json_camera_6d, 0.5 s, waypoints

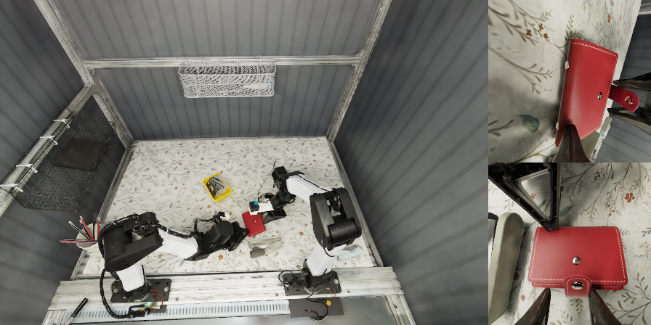R 84 229 889, -47 69 55, -30 -71 64, 35. L 9 285 876, 69 -1 73, 46 -77 -44, 0. Camera 886, -1 -63 -78
{"right": {"position": [0.084, 0.229, 0.889], "rotation": [-0.830, -0.137, -0.541, -0.298, -0.711, 0.637], "gripper": 0.035}, "left": {"position": [0.009, 0.285, 0.876], "rotation": [-0.562, -0.641, 0.523, 0.461, -0.768, -0.445], "gripper": 0.000}}

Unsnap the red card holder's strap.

{"right": {"position": [0.085, 0.221, 0.892], "rotation": [-0.835, -0.112, -0.538, -0.296, -0.734, 0.612], "gripper": 0.036}, "left": {"position": [0.007, 0.290, 0.878], "rotation": [-0.554, -0.643, 0.528, 0.479, -0.766, -0.429], "gripper": 0.000}}
